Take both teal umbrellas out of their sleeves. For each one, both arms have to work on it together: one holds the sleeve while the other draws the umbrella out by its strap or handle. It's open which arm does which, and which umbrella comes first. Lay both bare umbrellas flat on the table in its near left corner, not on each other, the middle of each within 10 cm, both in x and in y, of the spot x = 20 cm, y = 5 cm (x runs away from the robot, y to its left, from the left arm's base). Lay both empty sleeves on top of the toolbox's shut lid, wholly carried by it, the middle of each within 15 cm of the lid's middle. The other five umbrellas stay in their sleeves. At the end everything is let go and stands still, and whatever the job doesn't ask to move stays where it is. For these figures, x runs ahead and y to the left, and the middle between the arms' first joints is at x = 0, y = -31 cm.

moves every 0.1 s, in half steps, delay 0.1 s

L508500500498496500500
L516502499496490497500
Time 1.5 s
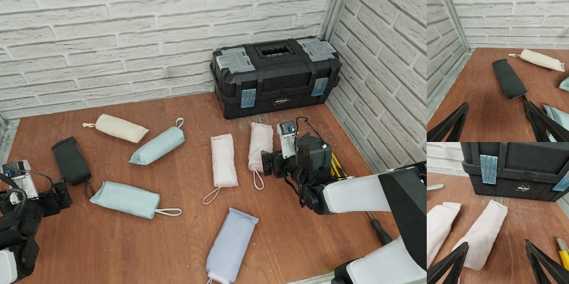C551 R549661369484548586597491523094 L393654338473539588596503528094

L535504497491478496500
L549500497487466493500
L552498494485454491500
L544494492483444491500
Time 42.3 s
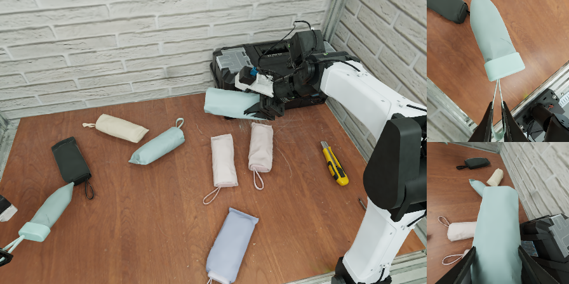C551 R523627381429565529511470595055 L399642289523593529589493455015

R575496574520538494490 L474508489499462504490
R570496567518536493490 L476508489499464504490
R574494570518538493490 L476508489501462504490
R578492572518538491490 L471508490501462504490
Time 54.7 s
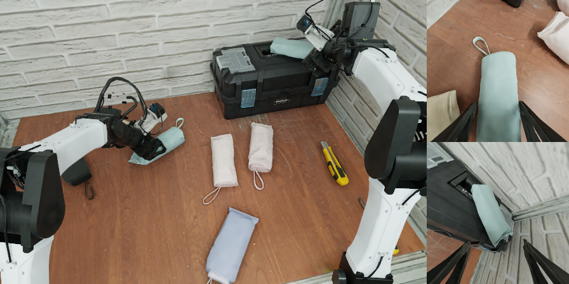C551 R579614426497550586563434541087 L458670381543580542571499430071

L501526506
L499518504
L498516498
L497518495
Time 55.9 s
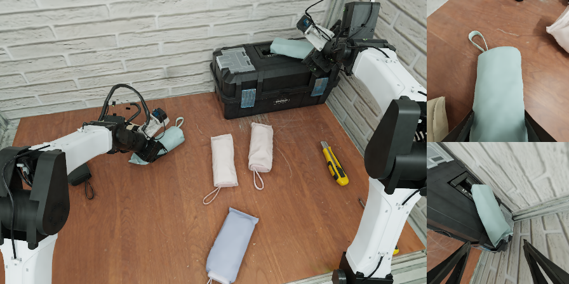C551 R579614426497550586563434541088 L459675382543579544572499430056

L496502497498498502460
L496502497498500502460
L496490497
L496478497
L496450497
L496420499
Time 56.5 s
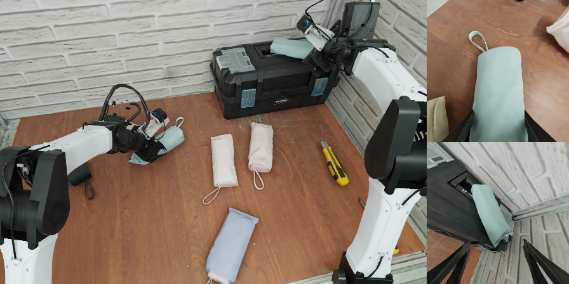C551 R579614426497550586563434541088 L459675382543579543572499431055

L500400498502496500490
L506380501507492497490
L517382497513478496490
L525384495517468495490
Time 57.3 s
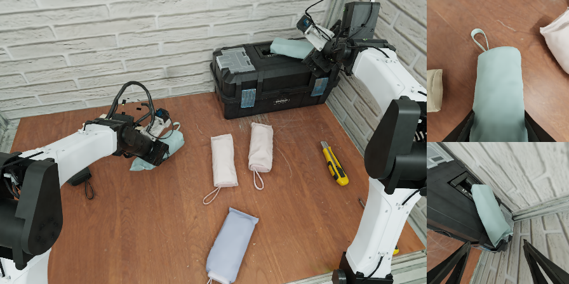C551 R579614426497550586563434541088 L462669371528586542586498448055

L522418512528442493490
L522414514528442491490
L522412512530442492490
L520414510528440491490
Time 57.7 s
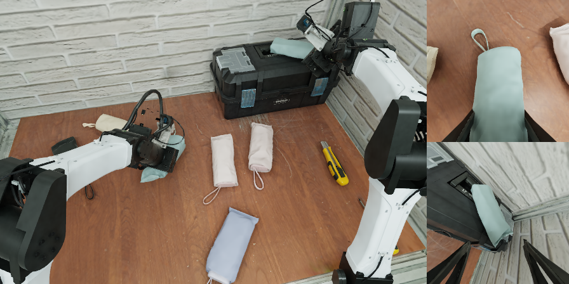C551 R579614426497550586563434541088 L467670366513587548596502471055

L517418505528438493490
L518420502526438493490
L513432498524440494490
L510440500524444494490
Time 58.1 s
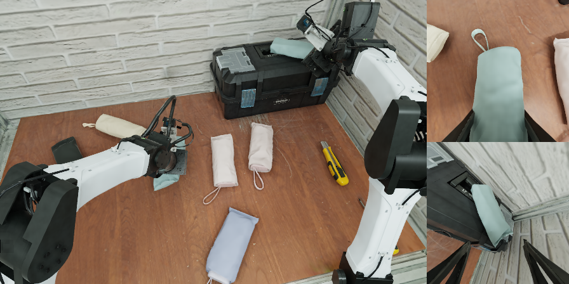C551 R579614426497550586563434541088 L471669362498585552600505496055

L504460511524456494490
L500476520522466494490
L497492526519476496490
L497494526517484497490
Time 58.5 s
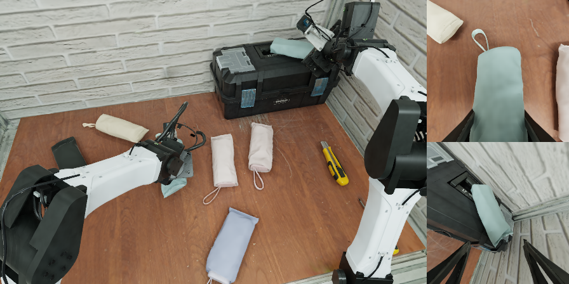C551 R579614426497550586563434541088 L472669359488584554599504515055

L500498522515490497490
L504494523515494497490
L505490525517496497490
L505490525517496497490
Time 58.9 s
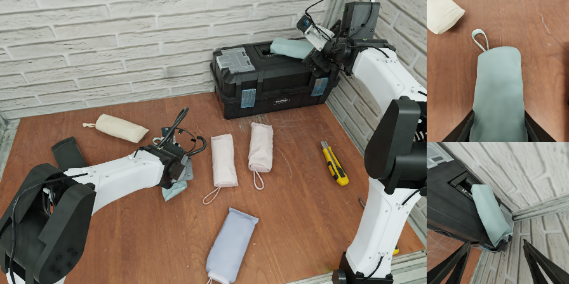C551 R579614426497550586563434541088 L472673359486583554598504519055

L506490524515496499490
L504490523513496498490
L504494519511498498490
L503498517510498500490
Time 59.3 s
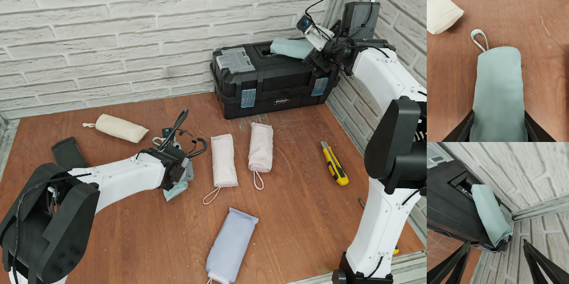C551 R579614426497550586563434541088 L472674360486582556598503520055

L502498513508498500490
L502496513506498499490
L500496510
L500496508
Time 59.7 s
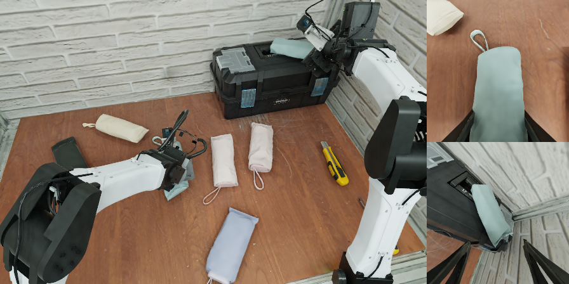C551 R579614426497550586563434541088 L472675361486581557598502520055

L500496508504500501518
L500496508504500501518
L500496508504500501516
L501496506
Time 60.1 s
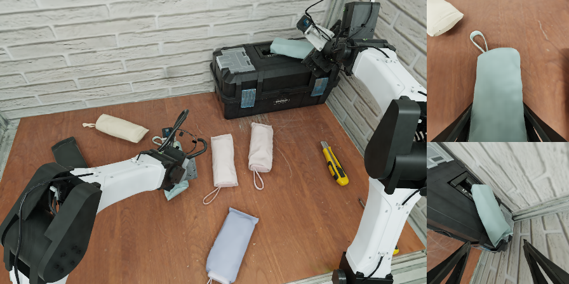C551 R579614426497550586563434541088 L472674362487580558598502520071

L499496504
L500496502
hold
hold
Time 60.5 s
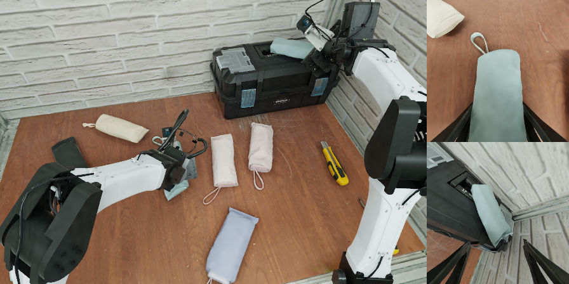C551 R579614426497550586563434541088 L472674362486580559598502521072

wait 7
R487504491497500504500 L500484502
R475510483497502506500 L500472500
R458518467495504507500 L500452500
R438512453494506509500 L498434498
R431484448500508510500 L496422497502502498500
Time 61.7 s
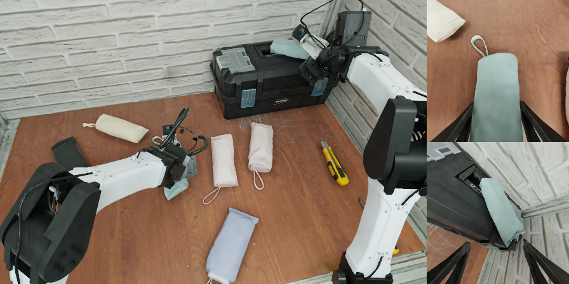C551 R575624423496557582565439545088 L472672363486580558598503520072

R433460448508512510500 L491422496502508498500
R439458449510514510500 L485424493503514496500
R443470448506516511500 L485432493503520496500
R462472464506514509500 L487450493503516496500
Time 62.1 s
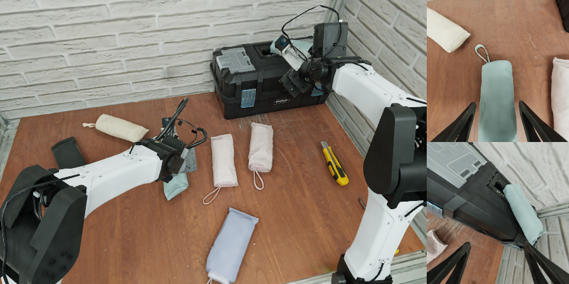C551 R562627415494560580569445547088 L472664362487580559599504516072

R462478464504514509500 L480468490501522496500
R459482459504516509500 L476480487499528496500
R445486450504516511500 L474480489499532496500
R457476461506512509500 L482472497504526493500
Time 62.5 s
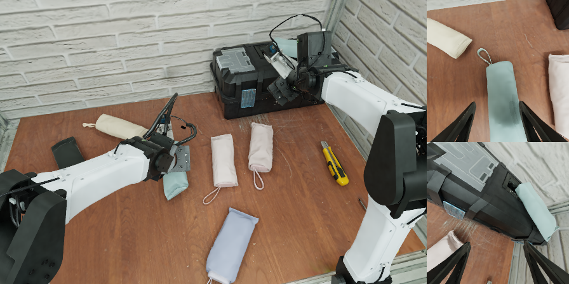C551 R553631408495563578574450545088 L468661361492581559600505506072

R460472464506512509500 L490466500506528491500
R461476462506514511500 L493468496506532491500
R450484452504516513500 L487468493506536491500
R459480461506512509500 L489470496506528491500
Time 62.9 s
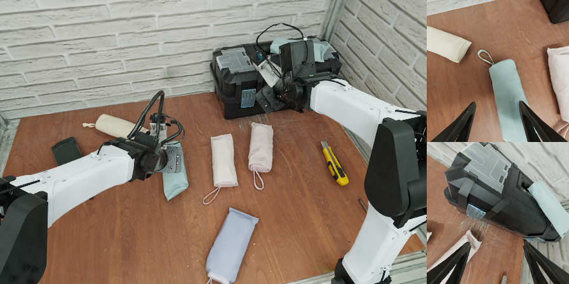C551 R545634402495565576577454544088 L465660360500581559600504494072

R458480463506514511500 L491468496506530491506
R461482462506516511500 L493468496506532491506
R452486454504516513500 L485470491506536491500
R460480464504512511500 L489470492505530493500
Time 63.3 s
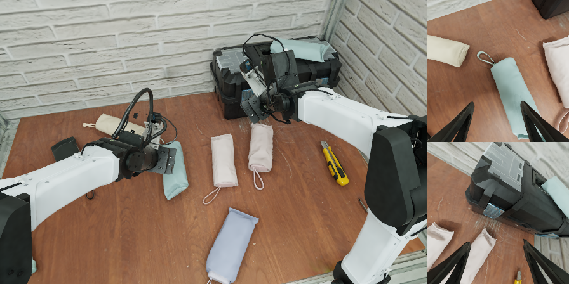C551 R535637395495567574581459542088 L462659360508581558598503481077

R460482464504514511500 L491468492508532491500
R461486460504516511500 L493468493508534491500
R453496450502518513500 L488470489506538491500
R463490458502512511500 L491470492506530491500
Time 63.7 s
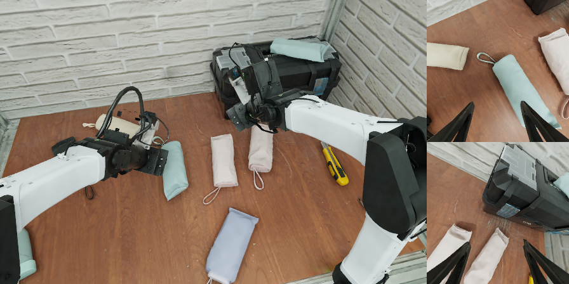C551 R526640389494568573584464540088 L458657360516581556595503469077

R465488461502514511500 L492470488506532491500
R465492459502516511500 L493472482504534493500
R457498451500518512500 L487472481504538493500
R463498458500512508500 L491472482504530493500
